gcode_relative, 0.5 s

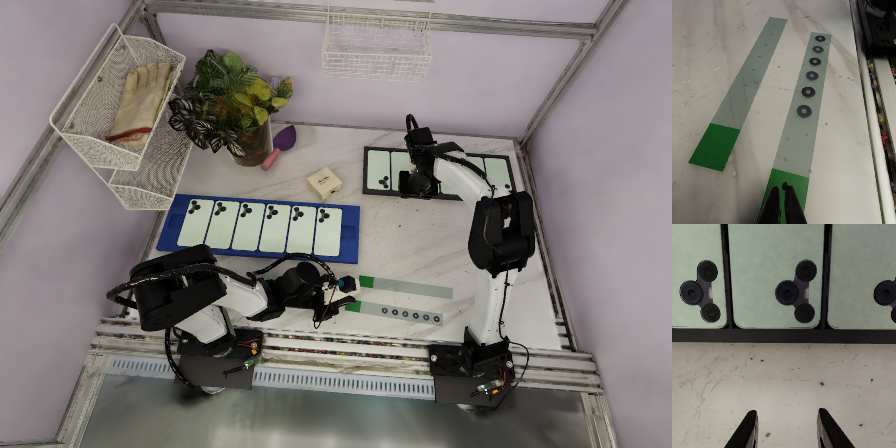R 437 -161 73, 25 3 -97, 2 -100 -3, 35. L 119 -3 41, 14 -85 -52, -99 -16 1, 2. Camera -158 34 919, 49 1 -87, 7 -100 2

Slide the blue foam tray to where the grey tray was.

T1 G91 G1 X-23.5 Y50.5 Z-0.5 A0.1 B0.3 C0.0 S33.5
T2 G91 G1 X0.0 Y0.0 Z0.0 A0.0 B0.0 C0.0 S1.8
